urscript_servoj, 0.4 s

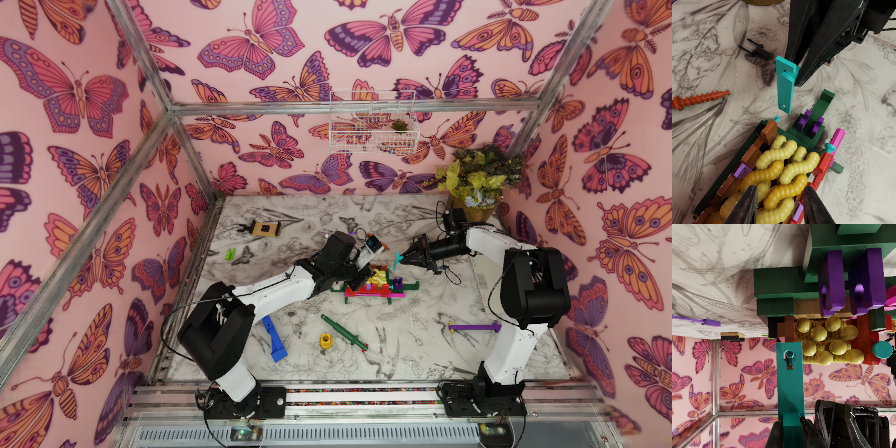R joints 3 110 74 -45 -58 101, 360 -139 116, 4 86 -51, -100 5 1, 9. L joints -41 95 60 -6 15 11, 313 -27 141, 38 -67 -63, -86 -50 1, 32. Camera -120 61 885, 63 1 -78, -1 -100 -2
servoj([0.0584, 1.9170, 1.2847, -0.7806, -1.0146, 1.7626]) # right
rq_move(231) # right
servoj([-0.7183, 1.6525, 1.0406, -0.1123, 0.2580, 0.1982]) # left
rq_move(170) # left

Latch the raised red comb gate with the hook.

servoj([0.0825, 1.9140, 1.2836, -0.7579, -1.0047, 1.7885]) # right
rq_move(255) # right
rq_move(172) # left
